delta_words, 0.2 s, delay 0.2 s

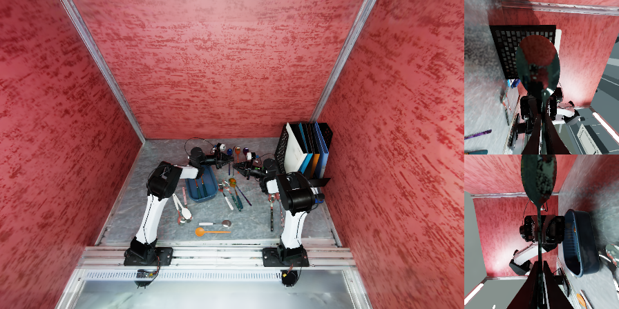R 22 723 523, -95 0 31, 0 100 -1, 6. L 6 725 570, 100 -9 -1, -9 -100 1, 4. Camera 901, 1 77 64, 100 -1 0

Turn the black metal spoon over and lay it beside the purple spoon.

R up 1 away 1 close 6 L up 1 tipaway 0 open 22
